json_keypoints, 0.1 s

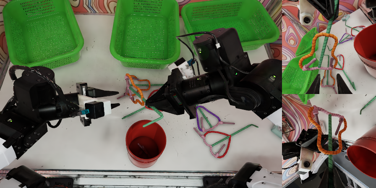R 177 -26 263, 1 81 -59, -32 -56 -77, 7. L 213 69 209, 29 -91 -29, -82 -8 -57, 26. Camera -16 15 690, 45 -3 -89, -1 -100 3
{"right": {"points": [176.5, -123.5, 334.0, 181.6, -19.1, 273.6, 173.1, -33.9, 253.1]}, "left": {"points": [177.7, 178.8, 244.3, 193.9, 67.6, 196.4, 231.2, 71.2, 222.5]}}

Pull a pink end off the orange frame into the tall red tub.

{"right": {"points": [173.2, -125.5, 335.8, 180.4, -21.8, 274.6, 172.9, -35.2, 255.9]}, "left": {"points": [176.4, 178.6, 242.4, 190.1, 66.8, 195.1, 228.1, 70.0, 220.9]}}
